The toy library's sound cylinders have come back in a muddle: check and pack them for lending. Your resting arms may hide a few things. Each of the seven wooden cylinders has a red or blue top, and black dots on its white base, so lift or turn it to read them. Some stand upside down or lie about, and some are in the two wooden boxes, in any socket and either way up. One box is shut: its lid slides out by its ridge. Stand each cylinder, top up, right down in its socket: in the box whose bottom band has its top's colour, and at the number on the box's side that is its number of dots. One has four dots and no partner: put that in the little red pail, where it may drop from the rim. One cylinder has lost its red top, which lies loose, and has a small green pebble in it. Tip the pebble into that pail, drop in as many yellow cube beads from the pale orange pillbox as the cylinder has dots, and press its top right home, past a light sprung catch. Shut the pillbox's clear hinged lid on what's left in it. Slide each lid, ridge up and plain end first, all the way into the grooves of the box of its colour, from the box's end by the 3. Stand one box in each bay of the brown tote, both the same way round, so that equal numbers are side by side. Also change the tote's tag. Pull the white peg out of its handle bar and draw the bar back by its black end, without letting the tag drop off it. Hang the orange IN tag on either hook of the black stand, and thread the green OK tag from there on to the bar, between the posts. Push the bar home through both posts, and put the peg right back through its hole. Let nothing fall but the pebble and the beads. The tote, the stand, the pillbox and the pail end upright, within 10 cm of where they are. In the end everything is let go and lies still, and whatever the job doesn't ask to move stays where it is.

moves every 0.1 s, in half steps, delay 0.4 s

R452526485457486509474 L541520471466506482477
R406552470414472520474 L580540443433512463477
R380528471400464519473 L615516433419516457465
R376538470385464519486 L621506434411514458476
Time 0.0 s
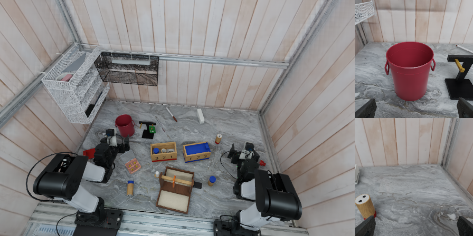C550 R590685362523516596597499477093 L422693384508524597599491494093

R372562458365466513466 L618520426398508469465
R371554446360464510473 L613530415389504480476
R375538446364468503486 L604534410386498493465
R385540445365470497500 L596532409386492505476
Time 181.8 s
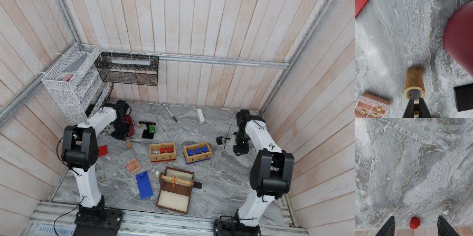C550 R585691361514599498522499598048 L431703377503600500531499595008

R591552490487522475500
R555518502498512480500
R529488511504504483500
R518484514505502487500
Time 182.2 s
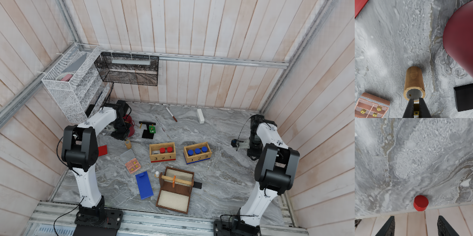C550 R608702357526595485541503591048 L431703377503600500531499595008

R515484510505502487500
R513484511503502488500
R511486507503502490500
R507488505501500494500
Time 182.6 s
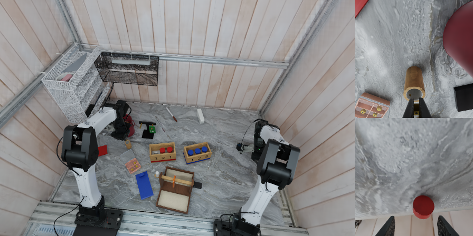C550 R614707356528594480546505589048 L431703377503600500531499595008

R502494502
R500496500
hold
hold
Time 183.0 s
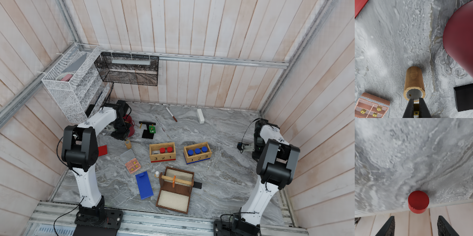C550 R616706357533593481546502589048 L431703377503600500531499595008

R508522497502504500500 L500508498
R518546496502510500500 L500514498
R521558492500510502500 L498520496
R521568486496508502500 L498524498
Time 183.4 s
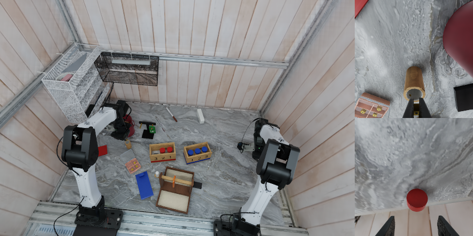C550 R616705357533592481546501589048 L431703377503600500531499595008

R514560482494504505500 L498518502
R506546483494502505500 L498510504
R501532488494500503500 L499504506502500500516
R499528488494500503500 L498504504502500502516
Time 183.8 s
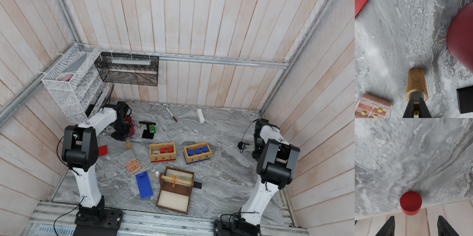C550 R618708358534593483549498587048 L431705375503600499531500595008

R498528484493500505500 L498502504502500502513
R498528484493500505500 L498502504
R498526484493500505500
R499518488494500503500
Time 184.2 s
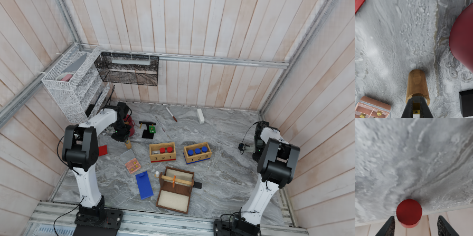C550 R619711358534593484550497587048 L431706375503600499531500595022

R499508494
hold
hold
hold
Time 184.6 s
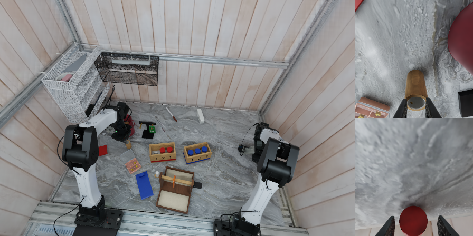C550 R619714356533592480550501587048 L431706376503600499531499595022

L500486498
L500470498
L500472498
L502472502
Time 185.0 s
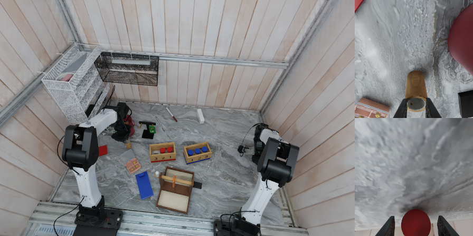C550 R619714356533592480550501587048 L431706376503600500531500595022

L507440493506540499490
L514408482512580501490
L519392476516602500494
L523388475520608500500
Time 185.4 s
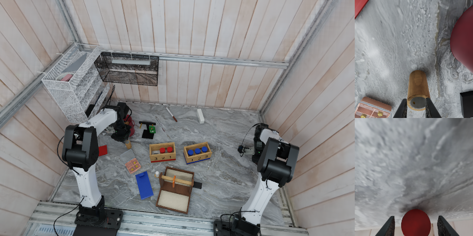C550 R619714356533592480550501587048 L430706375502600498531501595022

L525408473518608502500
L523430471515606504500
L522448467511606507500
L522458463509606507500
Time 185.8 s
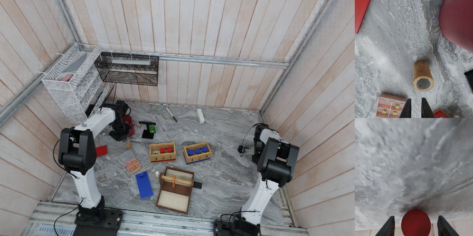C550 R619714356533592480550501587048 L430696372502600502564497577013

L522466461509608509500
L522468463509610509500
L524472465511612509500
L525474469511612509500
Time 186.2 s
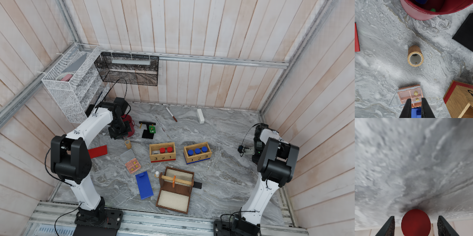C550 R619714356533592480550501587048 L432689368502600506593496536013

L525482469511614509500
L525484473511616507500
L525490475511616507500
L526494477513618507500
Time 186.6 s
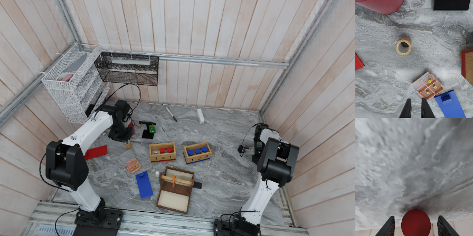C550 R619714356533592480550501587048 L433687363501600506599500484013

L528500477513618507500
L530502478513620507500
L532506484513620505500
L533512486513620505500
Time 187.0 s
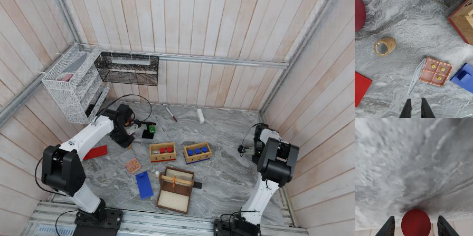C550 R619714356533592480550501587048 L434688359499600506576505435013

L532520484510618503500
L532524484508616503500
L535532486508614501500
L537540490508614499500
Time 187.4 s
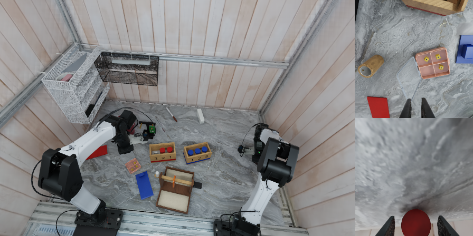C550 R619714356533592480550501587048 L437693357498600508528508404013

L532560480498602500500
L529574475490592501500
L524574481490564501500
L521566490496542496500
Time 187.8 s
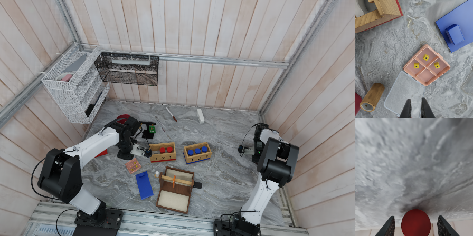C550 R619714356533592480550501587048 L441700354497600507474506404013

L520532502501522494500
L519510508505512491500
L519498510505508491500
L517496504503506492500
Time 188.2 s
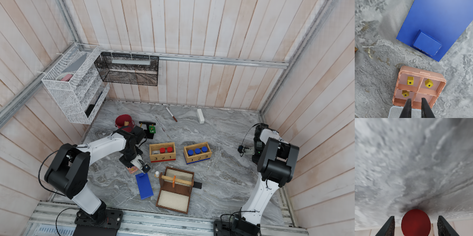C550 R619714356533592480550501587048 L443713349494600501442497419013

L514496500501504494500
L512496499499504494500
L510496497499504494500
L510496497499502494500
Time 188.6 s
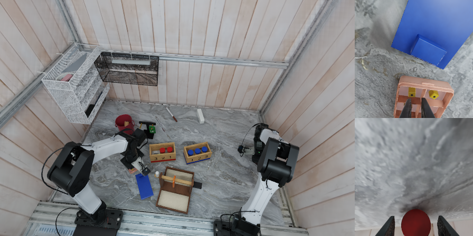C550 R619714356533592480550501587049 L444715351496600503439500421013

L508496497
L508496499
L504496500
L502496500
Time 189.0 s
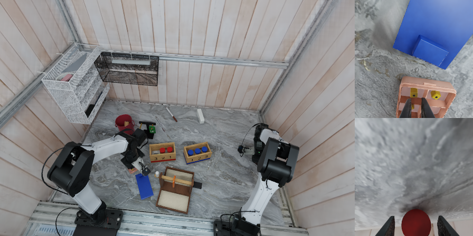C550 R619714356533592480550501587049 L445715351496600503437500422013

hold
hold
hold
hold
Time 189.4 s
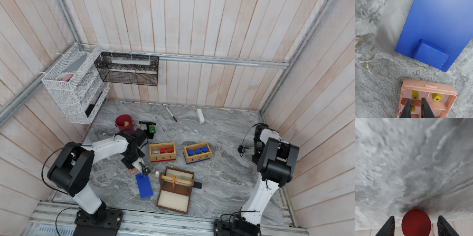C550 R619714356533592480550501587049 L446715350498600503437501422013

hold
hold
R500500502500500500470 L500502500
R500500500500500500470 L498504502
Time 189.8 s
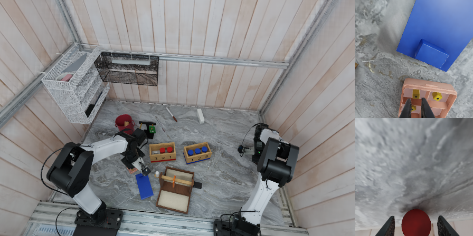C550 R619714356533592480550501587049 L446714350499600503437502422013

R500500502500500500484 L498506502
R500500502500500500491 L496508504
R500482500500500500491 L498512502
R498468498500500500491 L498514502
R498458496 L498514500
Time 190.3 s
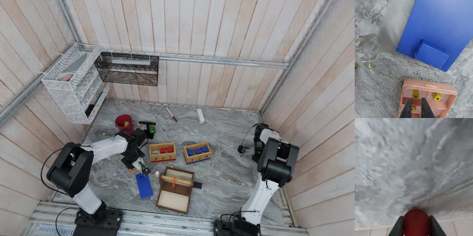C550 R619714356533592480550501587029 L446715350499600503437502422013

R498462496 L498512502
R498458498 L498512502
R500456502 L498514502
R501452506506502497490 L498514500
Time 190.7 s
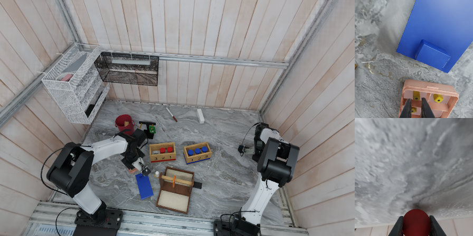C550 R619713356532592479550503587029 L446715351499600504437502422013

R501452506508502497490 L498516498
R501454506508500497490 L498516498
R500456504506500497490 L498516498
R500456504506500497490 L498516498
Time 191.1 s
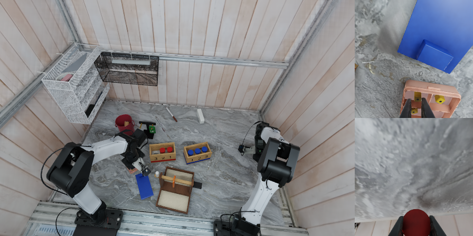C550 R619710355532592477550504587029 L446716351499600505437503422013

R500462504508500497490 L496516498
R500470502506500497490 L496516498494500503500
R500474502506500497490 L496516498494500503500
R500476502506500497490 L498512498
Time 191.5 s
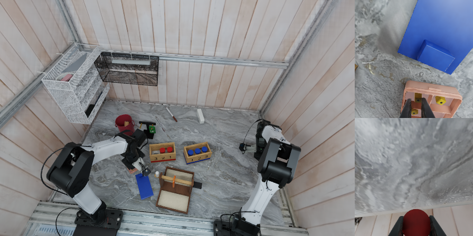C550 R619707356532592478550504587029 L446716351500600505437504422013

R500476504506500497490 L498504500
R500476504508500497490
R500478504506500497490
R500484504
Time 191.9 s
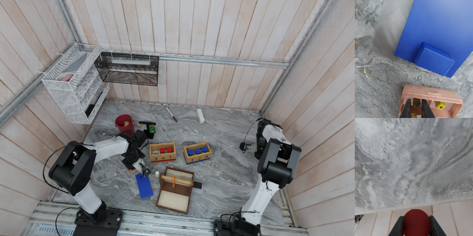C550 R619706355532592477550504587029 L446718350498600503437501423013

R500496502
hold
hold
hold
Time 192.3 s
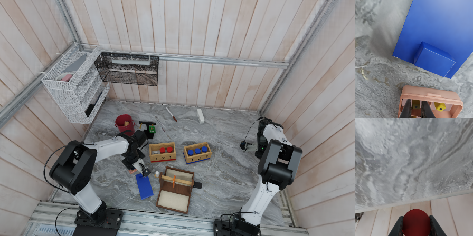C550 R619703356533592480550501587029 L446718351498600503437501422013

R463488550521500512490 L500500502500500500488
R429472599543502523490 L500500502500500500488
R391464623554498534490 L502500502500500500494
R363466626557492540490 L502500502500500500494
R350472612551490544490 L500488500500500500494
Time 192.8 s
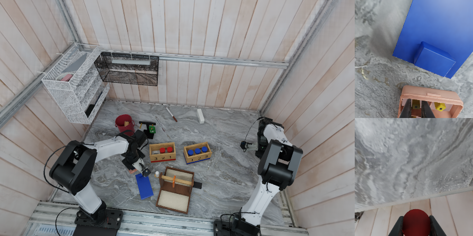C550 R619702356532593481550500587029 L446718351498600503437501422008

R349476604549488545490 L500476500
R344480596544488547490 L502466502
R339482591542486550490 L502456504
R334486579536484554490 L502462504
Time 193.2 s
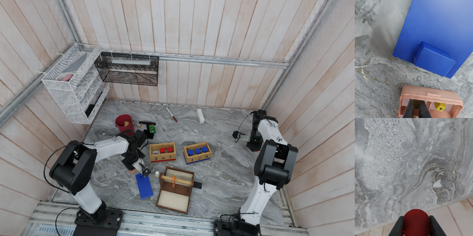C550 R601697373517598505547487587029 L446718351498600503437501422008

R329488572533482557490 L500472500
R326490566529480557490 L488432501506492497494
R324494560525478560490 L479388506508482497494
R321502553521476562490 L472352535515470492494
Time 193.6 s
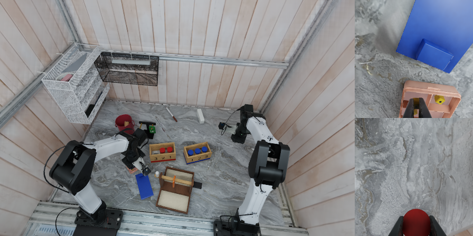C550 R577694386494597523543482589029 L446715351498600502437500422008

R320514549515474563490 L466346552517462492494
R319524541509470563490 L454378576511452495494
R319528535505468564490 L446406591506446495494
R318520531505466566490 L443474601496446498494
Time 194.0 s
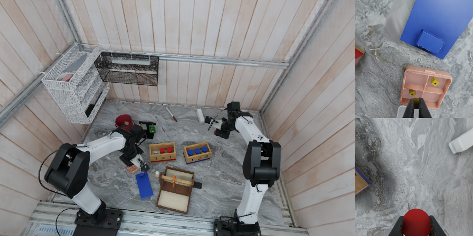C550 R551689394467588534537479591029 L444703355500600507442506419008

R316506531506464570490 L441530603488448501494
R318504525504460572490 L453590568476460503494
R319508517502456572490 L465616544472470505494
R338540490495456565490 L482578522484482504494
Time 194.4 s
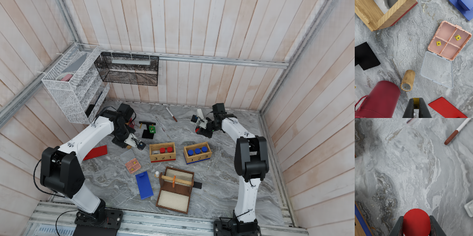C550 R524695397440575527528488595029 L435685373502599516465516408008

R357570468486456558490 L496532517498490500494
R408556468489468542490 L502492516508494499494
R450528484495480529490 L501484512508494499494
R479494496502490520490 L501484510506494499494
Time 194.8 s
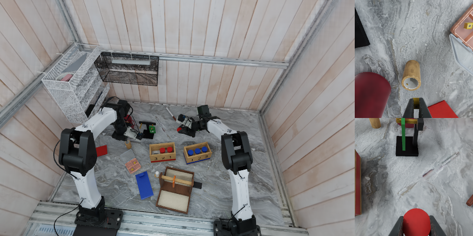C550 R497699400416553513512495599029 L427703379497600499481498402008

R491482507508494515490 L501484508506496499494
R495488507505496511490 L501484508506496499494
R497492506505496509490 L501486506
R498496504503498508490 L501486506
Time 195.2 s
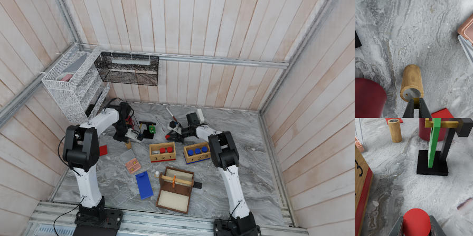C550 R486707395409542499500503600029 L427704380497600499482499402008

R500502502 L500488504
R500510500 L500492502
R500514498
R502516496
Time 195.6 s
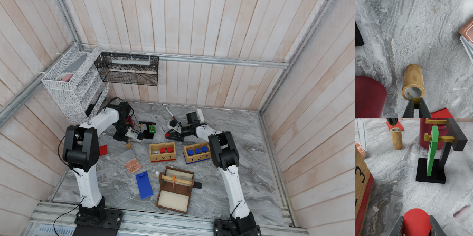C550 R485705396408538498498500600029 L427704381497600500484500401008

R502514496
R502510498
R500506498
R500506498
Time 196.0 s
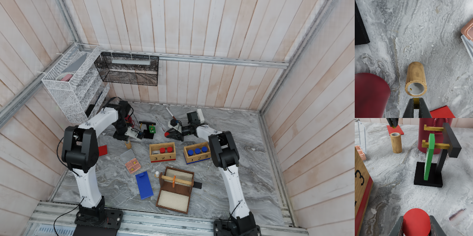C550 R485705396407537498498500600029 L428702381497600502484502401008

R500506498
R500504498
R500504498
R500504498
R500504498
R500504498
R500504498
R500504498
R502504498
R502504498
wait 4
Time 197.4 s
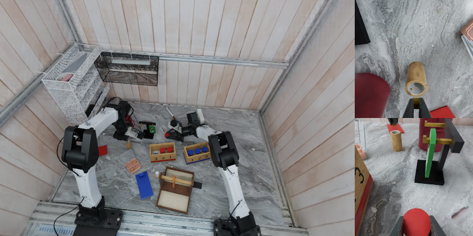C550 R485706396407537498498501600029 L428702381497600502484502401008

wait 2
R498504502 L500506500
R498508502 L502512502
R498514502 L502518500
R498520502 L502522502
R498524504 L502520502
R498522504 L502512504
R498514504 L502508504500502500516
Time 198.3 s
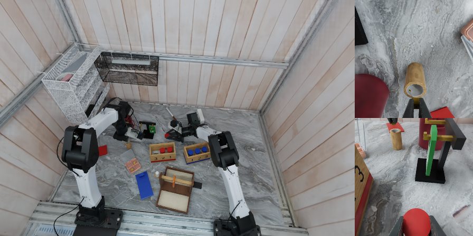C550 R485707396407538498498501600029 L427703381497600502484501401008

R498506504 L502508502500502500516
R500506504 L502508500498500500513
R500506504 L502508500
R500506502 L502506500
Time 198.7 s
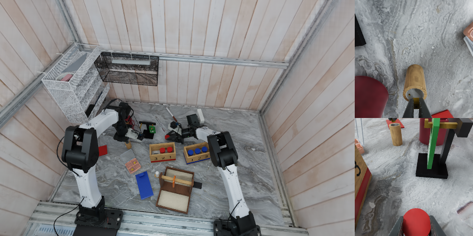C550 R485710396407538498498502600029 L427705381497600502484502401010

R500506500 L500506500
R500506500 L500506500
R500506500 L500506500
R500506498 L502504500
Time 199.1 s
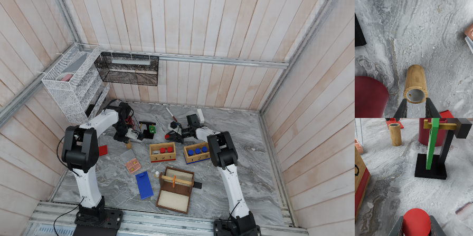C550 R485709396407537498498500600029 L427705381497600503484502401023

R500506498
R502506498 L500484502
R502506500 L500470502
R502506498 L500470502
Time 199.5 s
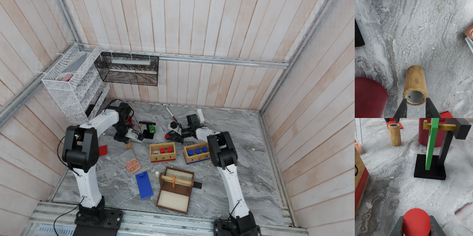C550 R485709396407537499498500600029 L427706381497600502484501401023

R500504498 L500478500
R500506498 L511446471508482497490
R502504500 L522406445517462494490
R502504500 L538406405521452492494
